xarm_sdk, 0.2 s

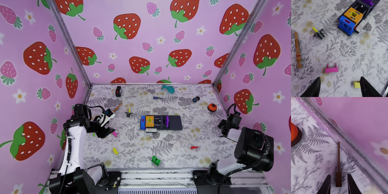R 311 -504 48, 56 -49 -67, -64 -77 2, 26. L 238 270 183, 41 -53 -74, -79 -61 1, 64. Camera -123 66 883, 64 0 -77, -1 -100 0
right.set_servo_cartesian([310.7, -504.2, 48.0, 178.7, -48.0, -39.1])
right.set_gripper_position(241)
left.set_servo_cartesian([238.5, 269.6, 182.7, 179.6, -42.0, -51.9])
left.set_gripper_position(587)

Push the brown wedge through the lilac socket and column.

right.set_servo_cartesian([310.0, -503.3, 47.2, 178.7, -47.9, -39.0])
right.set_gripper_position(242)
left.set_servo_cartesian([238.5, 269.6, 182.7, 179.5, -42.0, -51.9])
left.set_gripper_position(592)
